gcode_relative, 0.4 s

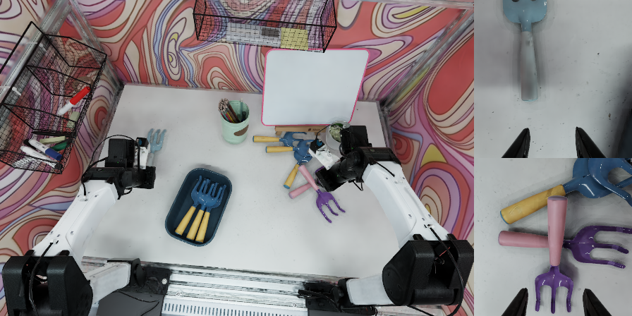R 337 -248 118, 17 14 -98, 62 -79 -1, 49. L 301 320 97, 39 0 -92, -1 -100 0, 42. Camera 35 18 857, 42 2 -90, 9 -100 2

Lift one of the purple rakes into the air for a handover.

T1 G91 G1 X10.7 Y0.1 Z-48.9 A2.6 B-5.1 C-1.1 S38.6
T2 G91 G1 X-0.7 Y-0.8 Z-0.5 A-0.2 B0.1 C0.0 S43.0
